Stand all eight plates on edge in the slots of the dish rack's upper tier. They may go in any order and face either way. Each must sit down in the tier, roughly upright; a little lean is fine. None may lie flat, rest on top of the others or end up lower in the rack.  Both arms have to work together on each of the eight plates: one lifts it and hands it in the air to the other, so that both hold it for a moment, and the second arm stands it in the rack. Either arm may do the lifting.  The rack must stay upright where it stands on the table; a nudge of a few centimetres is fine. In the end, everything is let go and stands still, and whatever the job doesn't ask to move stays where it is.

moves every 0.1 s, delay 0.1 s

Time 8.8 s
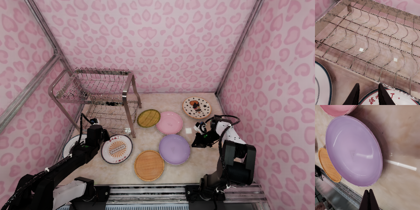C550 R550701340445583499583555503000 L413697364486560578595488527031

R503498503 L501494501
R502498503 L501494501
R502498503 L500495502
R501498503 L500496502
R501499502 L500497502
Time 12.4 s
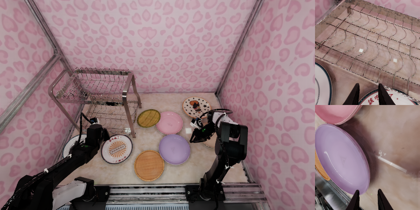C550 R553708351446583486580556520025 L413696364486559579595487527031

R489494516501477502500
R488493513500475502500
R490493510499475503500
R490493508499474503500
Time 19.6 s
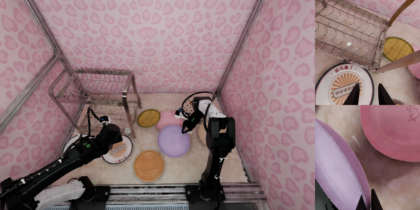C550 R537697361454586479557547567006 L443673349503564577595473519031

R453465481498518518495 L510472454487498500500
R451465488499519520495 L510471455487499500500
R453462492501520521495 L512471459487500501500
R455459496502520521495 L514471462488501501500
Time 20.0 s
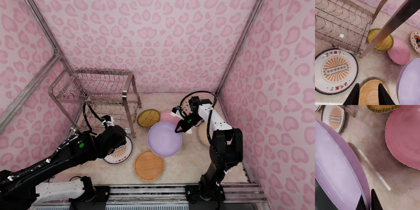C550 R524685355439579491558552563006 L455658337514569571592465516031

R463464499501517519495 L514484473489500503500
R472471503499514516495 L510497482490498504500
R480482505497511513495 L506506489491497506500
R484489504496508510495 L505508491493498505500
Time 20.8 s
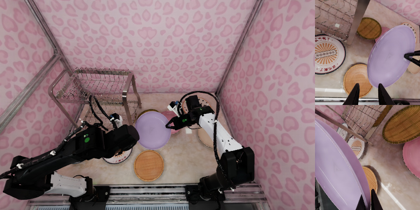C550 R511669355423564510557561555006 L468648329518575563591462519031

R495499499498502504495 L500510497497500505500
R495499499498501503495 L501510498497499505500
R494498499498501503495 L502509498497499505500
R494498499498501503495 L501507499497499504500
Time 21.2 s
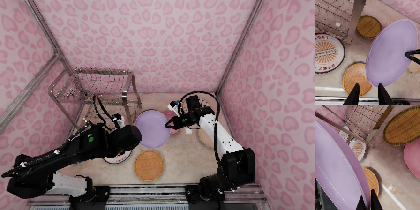C550 R511669355422562511557562554006 L470649329518576562591463519031

R495499499499501503495 L498506498498500504500
R496499499499501503495 L495506498498500504500
R497500499 L494506497498500504500
R497501499 L494506497498500504500
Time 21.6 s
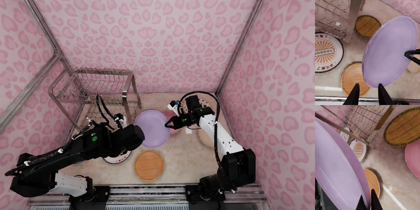C550 R510668355422561512557562553006 L472649329517577562591463520031

R497502499 L494506497498500504500
R497502499 L494506497498500504500
R498501499 L494506497498500504500
L495505498498500503500
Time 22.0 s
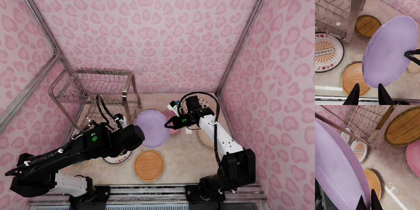C550 R510668355421560511557564552006 L471650329517577562591464520031

L496504498499500503500
L498503499
L499502500
hold
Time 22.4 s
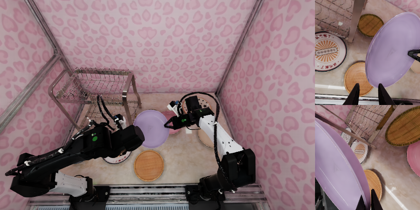C550 R509668355421560511556565552006 L470651328515578561592467521031

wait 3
L500501502501500498500
L499503502
L499505504503499495500
L500504506504499491500
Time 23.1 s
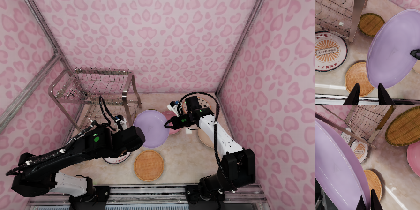C550 R509668355421560511556565552006 L470653328514579560592468521031

L501504509505499488500
L503503513506499487500
L506505517505499490500
L509505517504500492500
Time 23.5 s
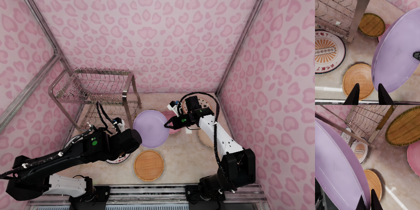C550 R509668355421560511556565552006 L469657330518576563590462521031

L511505516504501494500
L509502512503501495500
L508501510502501495500
L507501510502501496500
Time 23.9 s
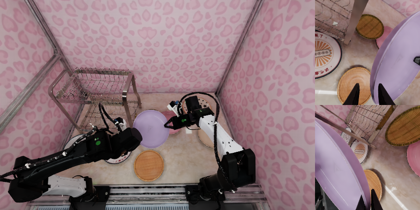C550 R509668355421560511556565552006 L470660333520574564588458521031

L505504510502501497500
L505505510
L505503508
L505501508
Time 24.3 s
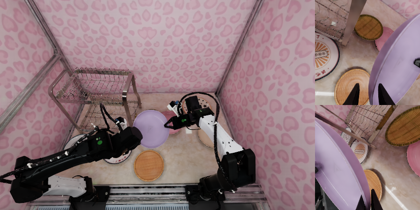C550 R509668355421560511556565552006 L471661335521573565588457521031

L505501507
L504502506
L503502505
L502501504
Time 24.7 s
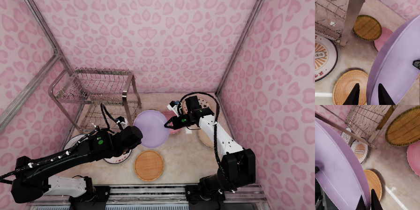C550 R509668355421560511556565552006 L472662336522573565587456520031

L502500504
L502500504500501499470
L502500504500501499470
L502501503500501499488
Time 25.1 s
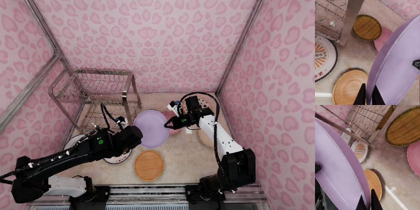C550 R509668355421560511556565552006 L472662337522573565587456520009

L502500502501500499494
L502499502501500499494
L502498502501500499494
L502498502
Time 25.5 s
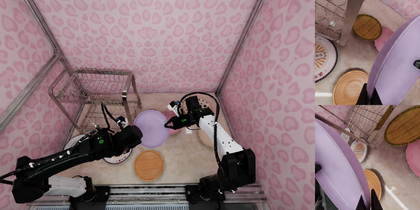C550 R510669355421561512557564551006 L472663337522573565588456520007

L502498501
L502498501
L502498501
L502498501
L502498501
L502498501
L501498501
L501498501
L501498501
L501498501
L501498501
L501498501
R499499499500499500527 L501498501
R499499499500499500527 L501498501
R503497500500499500519
R509497502 L496503498
R521491503501502497500 L494504497498499503494
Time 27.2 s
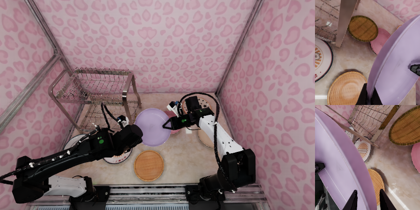C550 R508667353419558508553567552031 L474661338525571566586453518007

R530484503502502496500 L494504497498499503494
R541484507502503496500 L494504497498499503494
R546489508501502496500 L495502498
R536499505498500496500 L497500499
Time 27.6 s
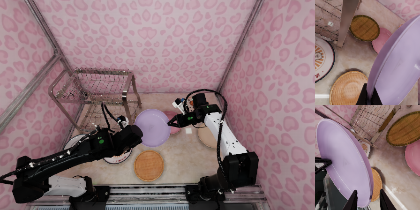C550 R517661355419557512553565554031 L473662337523572565587455519007

R526515511493501496500 L498490499502499500494
R519526516490503497500 L499480500504499499494
R509533525487506498500 L498465501508498499494
R502536532486509498500 L497455501511498499494
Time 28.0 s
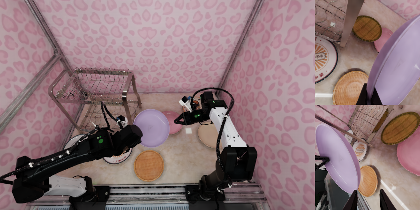C550 R524662358418557510554568550031 L472660337521572566588456520007

R499528528489509497500 L497463500509498500494
R497527529489510497500 L493463502510497502494
R494528529489511497500 L491462503510497504494
R494532530488511497500 L491460503511497504495
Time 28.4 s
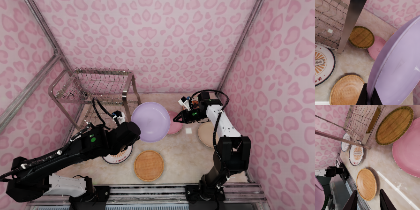C550 R523669365418557509555574539031 L472648338521566572587453517006

R494534531488511497500 L489456504512496504495
R495535531488512497500 L486456505512496505495
R495536530488512497500 L484455507513496507495
R498530525490510496500 L487466505510497506495
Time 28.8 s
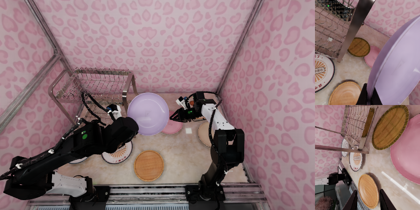C550 R519675371418556509556578527031 L470634339518558580586452515006

R498531524490510496500 L485467506510496507495
R497532525490511496500 L484466507510496508495
R495535528489512496500 L482459509511495508495
R497531525491510495500 L484466508510496507495
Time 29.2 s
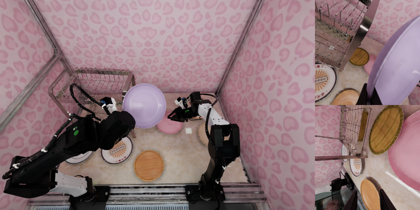C550 R516681376417555509556581516031 L466623341513551585588454514006

R497532526491511495500 L480467509510495508495
R497532528491511495500 L477468512510494510495
R495534531491512495500 L474462515511492510495
R498530528493511494500 L478468513509493509495
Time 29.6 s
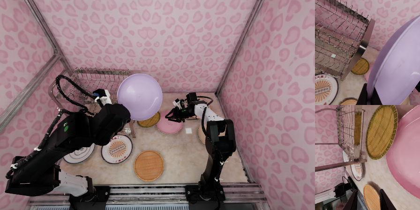C550 R514686380417555509555583507031 L463614343509544589589456513006

R498530529493512494500 L476470513508493510495
R498529532493512494500 L473471515508493511495
R496533535492513495500 L470468518508491512495
R498531530493512494500 L475474513507493510495
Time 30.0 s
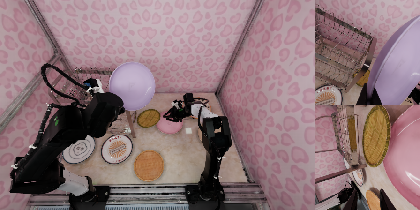C550 R510692386417555509554584495031 L455602349498536593591462517006

R499528525494511494500 L475474514507493510495
R500524525496510494500 L473476516506493512495
R500524526497510494500 L468471520507491511495
R502524523497509493500 L476473516507493508495
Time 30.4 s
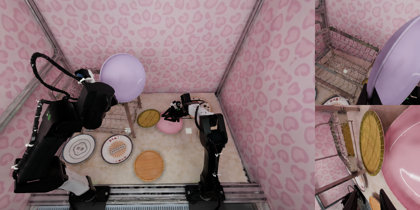C550 R508697390417555510553584486031 L446596354487530595593470523006

R504522519498508493500 L475476516506493508495
R505518517499507493500 L473477518505493509495
R506516516500506493500 L468476522506491510495
R506516515500506493500 L476479517505494508495
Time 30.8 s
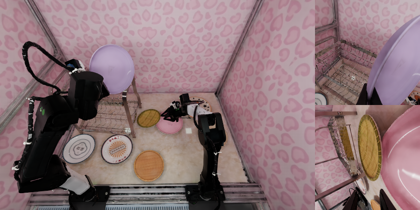C550 R507699391417555511553583482031 L436590359474524594592478531006

R506517514500505493500 L477481517504494508495
R506518513500505493500 L474483519503494509495
R506516511500505494500 L468483522503492509495
R505511508501504495500 L477485518503495507495
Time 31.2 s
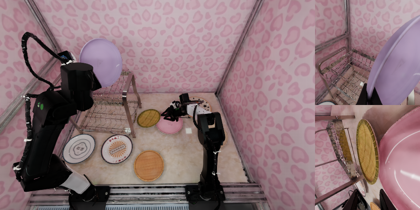C550 R507701393418557512554582481031 L425586365461520590590487541006

R504505505501502496500 L478488518502496508495
R502503502 L476491521501496509495
L468494524500493510495
L478493519501496508495
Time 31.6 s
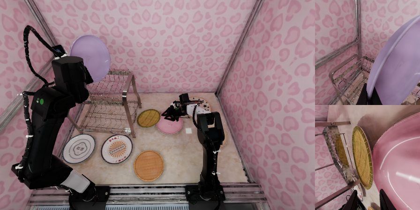C550 R509703395421560515557580480031 L414584370450517585586496551006

L479494518501497508495
L476496519500496508495
L467499521499493510495
L477495514501496507495
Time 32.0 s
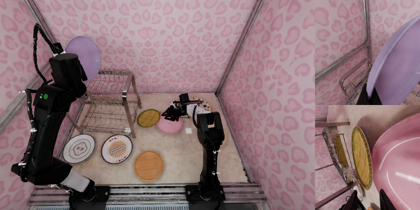C550 R509703395421560515557580480031 L405586375442515580581506558006

L479498515500497507495
L476500515500496508495
L467504517498494509495
L467506515497494510495
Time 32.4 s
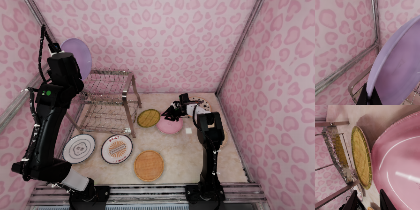C550 R509703395422560515557579479031 L395588379433514573575516565006

L473501511499496509495
L480499510501497507495
L484496507502498506495
L487492505504499505495
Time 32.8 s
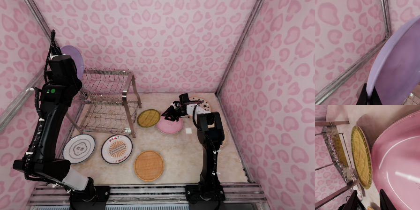C550 R509703395422560514557579480031 L383596383425514565565530569006

L491491503504500504495
L493491502504500503495
L494491501504501502495
L494493501504500502495
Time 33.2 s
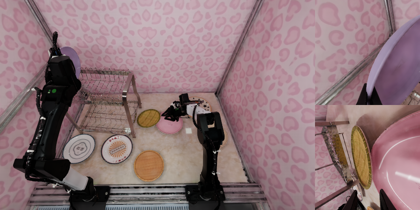C550 R509703395422560514557579480031 L379597384422512562562535570006

L493495502503500502495
L494495502503500502495
L494494502504500502495
L496494502504501502495
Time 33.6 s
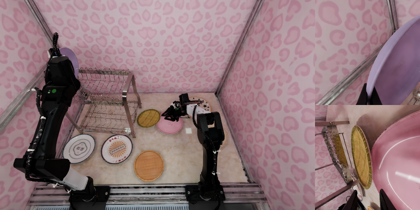C550 R509703395421560514557579480031 L377598384421512560560538571006

L498493502504501501495
L500490500505501501495
L500489500506502500495
L500489500506502500495
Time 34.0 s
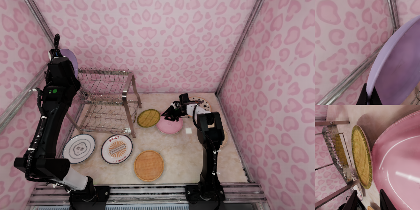C550 R509703395421560514557580480031 L376599385420512559559540571006

L500489500506502500495
L501491500505502500495
L501493499504502500495
L501495498
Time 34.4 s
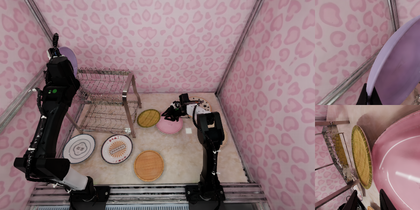C550 R509703395421560514557580480031 L376598385421510560559537572006

L501496497
L500497498
hold
hold
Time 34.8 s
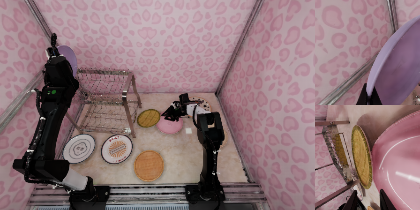C550 R509703395421560514557580480031 L376596385421508561560535572006

L500502501
L500502501
L500502501
L500502501
L500502501
L500502501
L500502501
L500502501
R499502501500501501500 L500504501499499500495
R497505501 L499506501
R493510502500501502500 L498511501499497500495
R489516502499501503500 L496514501499496500495
R485519502498501503500 L496513499501496499495
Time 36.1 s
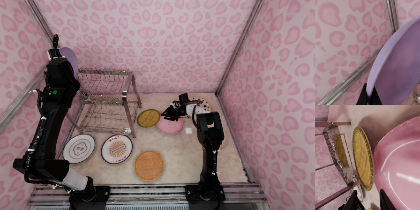C550 R507704396421559515556580481031 L376599385421510561560537571006

R483520501498501502500 L495510497503496499495
R482516502 L495507496504496499495
R482512503 L495504494506497498495
R487510503 L495502493507497498495
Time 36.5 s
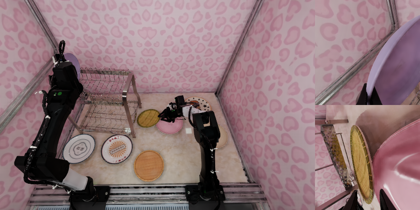C550 R502708396420558514555581481031 L375606387420512559559541570006

R491508504 L496502493507497497495
R496505505 L496505494506498496495
R499504505 L496508496504498496495
R501503505 L496508496503498496495
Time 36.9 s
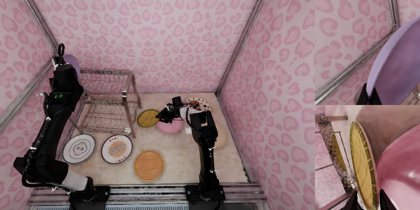C550 R498710396419557513554582480031 L375608386420512559559536572006

R501503504 L496509497501498496495
R502504504 L497511498500498496495
R501503504 L497513498499499496495
R501504503 L497515498498499496495
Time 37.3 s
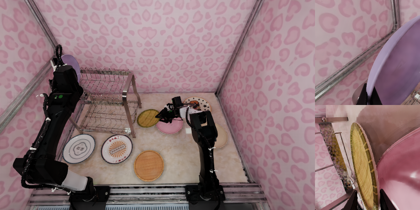C550 R498710397419557513554582480031 L374609386420513559560532574006

R501503502 L497516498498499496495
R501503501 L497515497497498496495
R501502499500500500469 L497513497497498497495
R501502499500500500469 L497511497496498499495
